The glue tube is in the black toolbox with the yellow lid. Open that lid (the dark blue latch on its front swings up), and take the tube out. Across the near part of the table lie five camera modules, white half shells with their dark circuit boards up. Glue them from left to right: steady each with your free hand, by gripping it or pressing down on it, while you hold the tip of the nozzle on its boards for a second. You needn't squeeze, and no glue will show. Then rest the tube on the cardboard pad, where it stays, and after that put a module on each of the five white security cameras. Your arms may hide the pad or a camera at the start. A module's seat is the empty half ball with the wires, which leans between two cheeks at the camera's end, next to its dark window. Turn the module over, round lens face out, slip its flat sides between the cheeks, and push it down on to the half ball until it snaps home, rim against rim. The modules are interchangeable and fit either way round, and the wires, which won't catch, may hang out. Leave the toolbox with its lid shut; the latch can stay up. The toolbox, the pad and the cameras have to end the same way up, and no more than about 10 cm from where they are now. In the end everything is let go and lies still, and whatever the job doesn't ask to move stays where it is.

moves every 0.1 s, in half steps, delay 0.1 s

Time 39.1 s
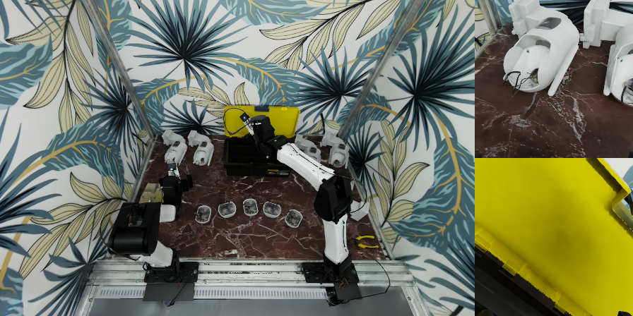C551 R520657418492549587573444538077 L427697382481537591598503519090

R491492458486474455500
R490498460486474455500
R489508462485476454500
R489524462482476451500
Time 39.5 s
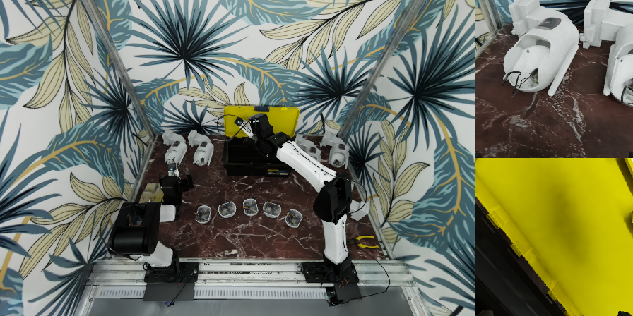C551 R519655414493555583555433550077 L427697382481537591598503519090

R489534462478476449500
R493538462478476446500
R500528470484484461500
R504524471486486462500
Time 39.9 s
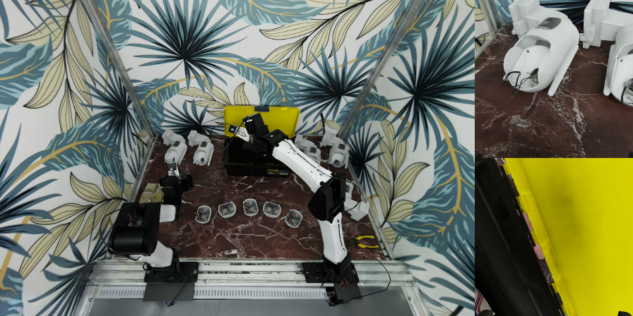C551 R515658410495563577533428561077 L427697382481537591598503519090

R505520474488488466500
R501516476488488466500
R501514478492492474500
R497512480492492477500
